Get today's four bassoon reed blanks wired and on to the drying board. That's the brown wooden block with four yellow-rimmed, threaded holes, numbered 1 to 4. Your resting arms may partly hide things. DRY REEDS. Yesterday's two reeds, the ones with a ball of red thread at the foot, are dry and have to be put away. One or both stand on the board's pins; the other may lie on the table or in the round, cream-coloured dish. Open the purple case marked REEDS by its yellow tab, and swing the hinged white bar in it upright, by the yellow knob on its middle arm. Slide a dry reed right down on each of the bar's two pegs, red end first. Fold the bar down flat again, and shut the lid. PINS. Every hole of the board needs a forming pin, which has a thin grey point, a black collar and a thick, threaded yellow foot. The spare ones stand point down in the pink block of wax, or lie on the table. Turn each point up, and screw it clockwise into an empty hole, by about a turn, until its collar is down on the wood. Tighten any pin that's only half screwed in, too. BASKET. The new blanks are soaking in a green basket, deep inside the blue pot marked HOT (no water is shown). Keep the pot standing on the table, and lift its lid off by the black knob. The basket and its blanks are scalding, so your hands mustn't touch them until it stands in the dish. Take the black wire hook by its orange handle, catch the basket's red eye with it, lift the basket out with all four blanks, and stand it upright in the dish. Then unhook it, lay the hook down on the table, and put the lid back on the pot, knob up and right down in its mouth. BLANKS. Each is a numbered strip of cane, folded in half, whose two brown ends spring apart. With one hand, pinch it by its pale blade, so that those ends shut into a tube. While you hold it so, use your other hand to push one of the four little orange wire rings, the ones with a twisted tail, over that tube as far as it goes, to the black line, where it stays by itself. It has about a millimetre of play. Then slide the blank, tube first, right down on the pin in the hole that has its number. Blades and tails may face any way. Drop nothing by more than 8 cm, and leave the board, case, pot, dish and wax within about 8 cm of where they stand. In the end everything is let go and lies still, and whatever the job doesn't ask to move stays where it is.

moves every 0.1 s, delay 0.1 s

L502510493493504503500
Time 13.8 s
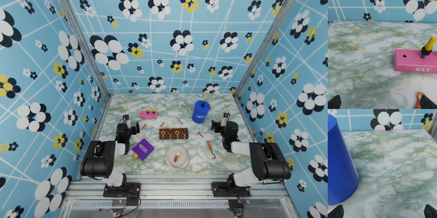C551 R596696385508540591600500491093 L441698386501537593600498500093

L503519486486508506500
L504522472478516511500
L504519462474521514500
L505511450472527515460
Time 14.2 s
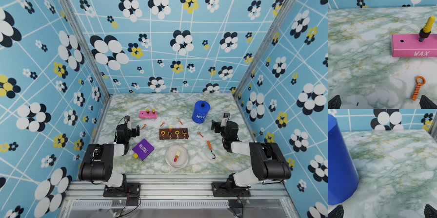C551 R596696385508540591600500491093 L441702381505549587600504492093

L508508441471531514460
L512508426470533511471
L516509414469534508491
L521512404470533504495
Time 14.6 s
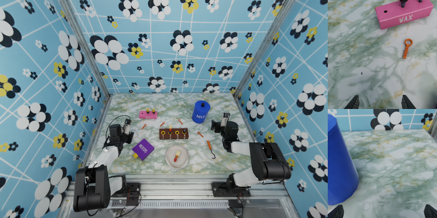C551 R596696385508540591600500491093 L441700366515568572593514466048

L524512400471532500500
L525514406474528498500
L524515414476525496500
L520512438483518496500
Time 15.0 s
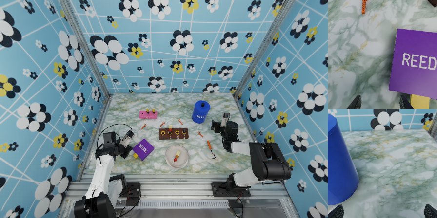C551 R596696385508540591600500491093 L444702341527583549580509441046

L515509457489512496500
L511506473493508496500
L508505483494505496500
L507503489496503496500
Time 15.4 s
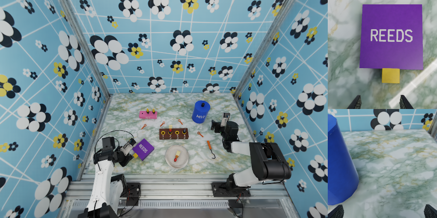C551 R596696385508540591600500491093 L446704329531587539573504432046

L507502492497502496500
L507501493497502496500
L507501493497502496500
L506501494498501496500
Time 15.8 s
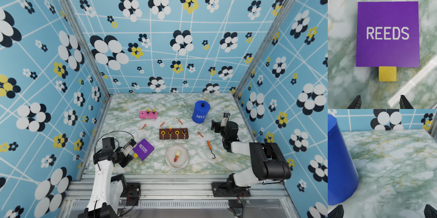C551 R596696385508540591600500491093 L447704329533587537572503431046

L504501496498501497500
L502501497
hold
hold
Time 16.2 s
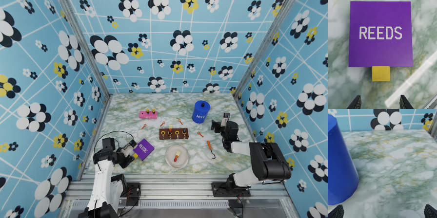C551 R596696385508540591600500491093 L448704327536587535572499430046

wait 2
L499501504501499501500
L499503506502498502500
L500507509503498502500
L500511511503497502500
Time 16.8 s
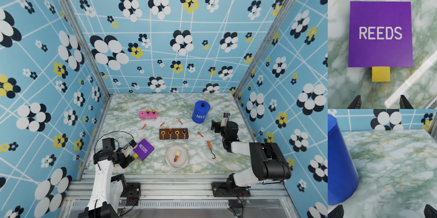C551 R596696385508540591600500491093 L448705327536586535572499430046

L500513512503497503500
L500515513503497503500
L501515514502497503500
L501514514502497503500
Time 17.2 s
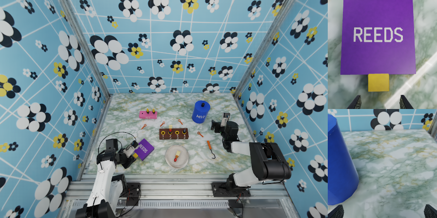C551 R596696385508540591600500491093 L450709328537586535572498430046

L500512513502497503500
L499510511503497503500
L498507509502498503500
L498505506502498503500
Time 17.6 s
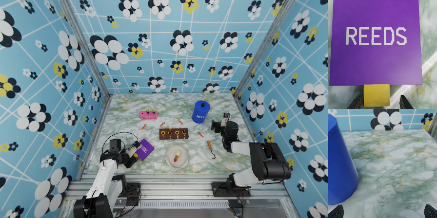C551 R596696385508540591600500491093 L452714330537586534572497430046

L498503506502498503500
L497502505502498503500
L497500505502498503500
L496500505502498503500
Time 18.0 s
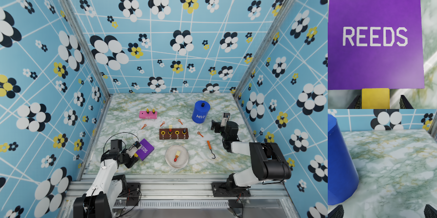C551 R596696385508540591600500491093 L452715330537586534572497430046

L496500505501498503500
L496500505502499503500
L497500504501499503495
L498500503501499502495
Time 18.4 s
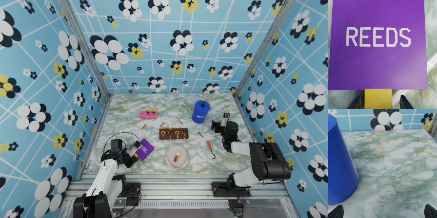C551 R596696385508540591600500491093 L452715330535587535572499431045

L499500502500499501495
L499499501500500500495
L500499500500500500495
L500499500500500500495
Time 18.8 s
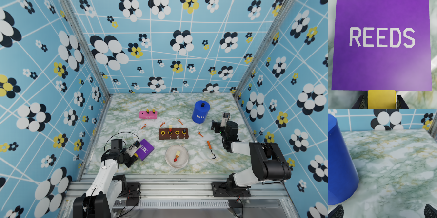C551 R596696385508540591600500491093 L452715331534587536573500432037

L500499500500500500495
L500499500500500500495
L500499500500500500495
L500499500500500500495
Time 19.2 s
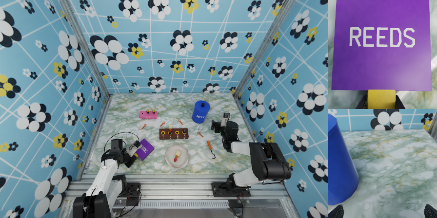C551 R596696385508540591600500491093 L452715331534587536573500432030

L500499500500500500495
L500499501501500500495
L500499501500500500495
L500500501500500500495
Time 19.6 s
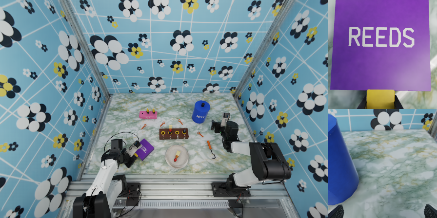C551 R596696385508540591600500491093 L452715331534587536573500432028

L500500500500500500508
hold
hold
hold
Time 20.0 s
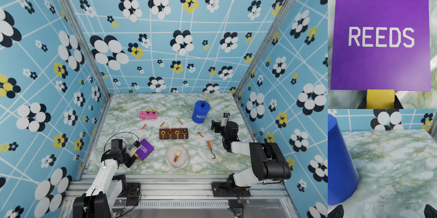C551 R596696385508540591600500491093 L452715331534587536573500432028

L498499498497499502500
L497499496495498504500
L496495495491498508500
L494492493488497511500
L494487494484497514500
L494484493483497516500
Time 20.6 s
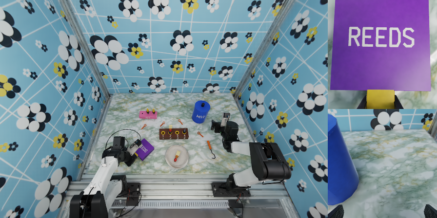C551 R596696385508540591600500491093 L452712331528591530573500432028

L495482494482498517500
L496481495482497517500
L497482495481497517500
L498481496482497517500
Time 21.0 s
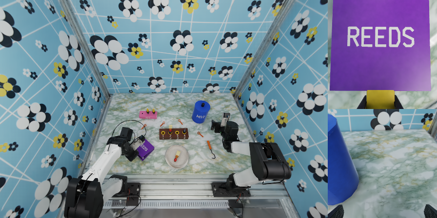C551 R596696385508540591600500491093 L453706332513598513572500431028

L499481497482498516500
L499481498483498516500
L500481499483498516500
L501481499484498516500
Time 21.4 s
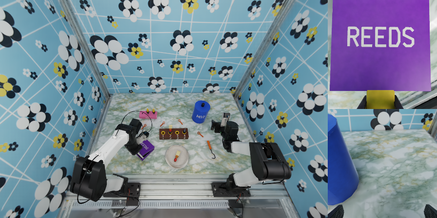C551 R596696385508540591600500491093 L454700334498600497572500430028

L502482501485498515500
L503482502485498515500
L504485503487498513500
L504487504489499512500
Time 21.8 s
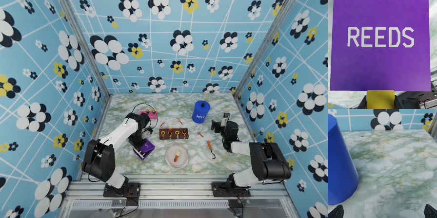C551 R596696385508540591600500491093 L457695337484597483572500431028

L503491503492499509500
L503494503494500506500
L501497501496500504514
L500498500498500502512
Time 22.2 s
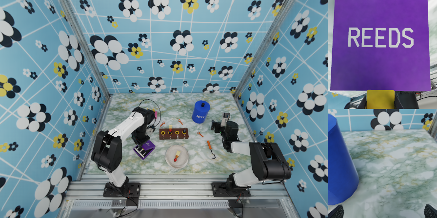C551 R596696385508540591600500491093 L460692340478595477572500431030

L500500499500500500507
L500502499502500498500
L500503499507501493500
L499504498511501489500
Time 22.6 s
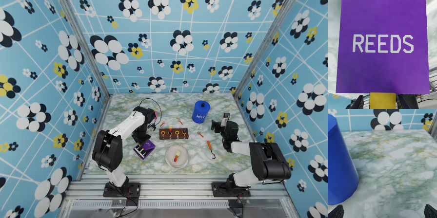C551 R596696385508540591600500491093 L461693342479596480572501431040

L498502495515502484500
L498502498517502481500
L499503498518502480500
L501503499518503480500
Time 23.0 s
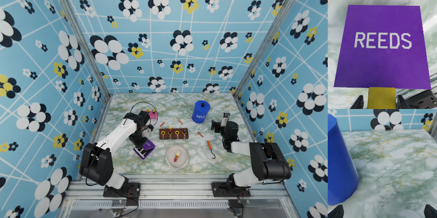C551 R596696385508540591600500491093 L459693340493600496573502431040

L503504500518503480500
L504504501519504479500
L506504504520504478500
L509504507522505478500
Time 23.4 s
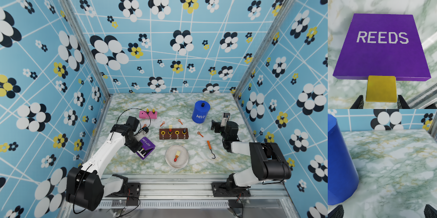C551 R596696385508540591600500491093 L457694338512598515573501432040

L512504511523505478500
L513505512523504478500
L512505513518502483500
L511504513514501487500
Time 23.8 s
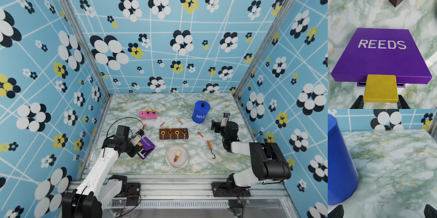C551 R596696385508540591600500491093 L458697338531589534574500433040

L512500514506501494500
L511498513499499500500
L514493515494499505500
L514488518491499509500
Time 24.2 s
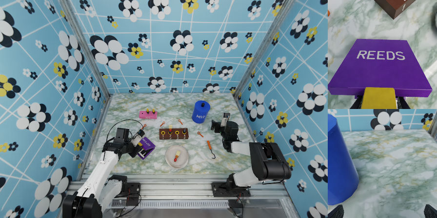C551 R596696385508540591600500491093 L461697340535586538573500432040

L514486521491498510500
L513488520490497511500
L514491518490497511500
L514494518489498512500
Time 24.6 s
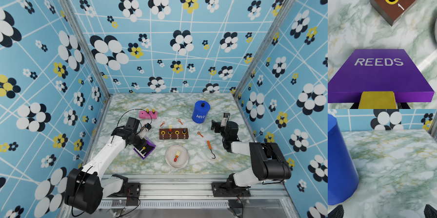C551 R596696385508540591600500491093 L467694347526593526572499431040

L513497517490498511500
L512500516490498511500
L510501513492498509500
L509502512493499508500
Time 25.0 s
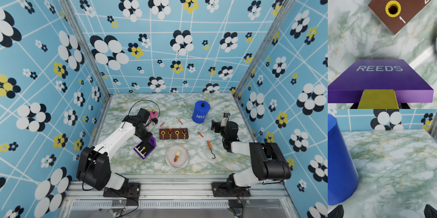C551 R596696385508540591600500491093 L473692353517597517572500431040

L507502509495499506500
L505502507497500504500
L502501504
L501501502
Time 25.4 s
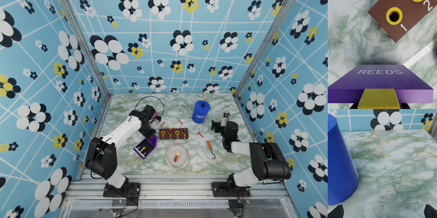C551 R596696385508540591600500491093 L476693357512599512572500431040

hold
hold
hold
L500502501
hold
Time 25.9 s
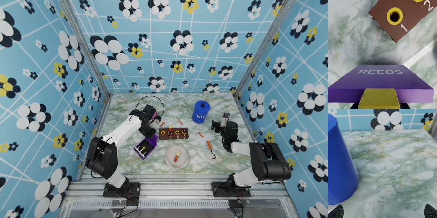C551 R596696385508540591600500491093 L476692357511599512572500431040

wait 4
L499497498
L497494495
L494492492501501497500
L490489490503501495500
L485491486507502490500
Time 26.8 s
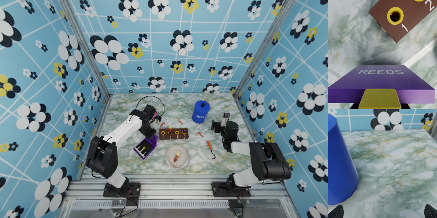C551 R596696385508540591600500491093 L476692357511599512572501431040

L481497483509502487500
L479509482512503484495
L482515484515504482495
L484522482517504483495
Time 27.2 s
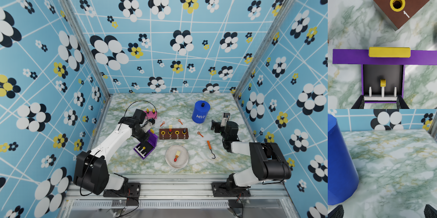C551 R596696385508540591600500491093 L468693350521596520574498432037

L487523482519505483495
L490522484519505486495
L492521485518504488495
L496517489514504491500
